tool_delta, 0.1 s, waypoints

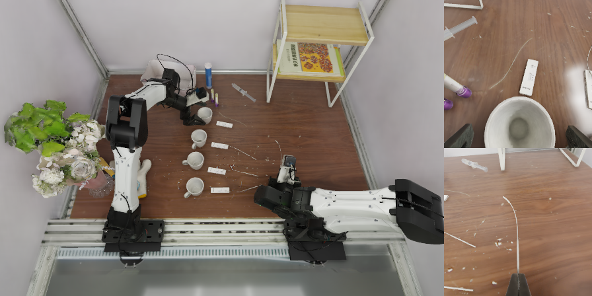R 216 791 341, 13 47 88, 99 0 -14, 1. L -75 814 612, 78 63 1, 1 1 -100, 93. Camera 874, 1 88 48, 100 -1 0

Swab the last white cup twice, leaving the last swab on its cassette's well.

R501502500500501500499 L499500500500500501501
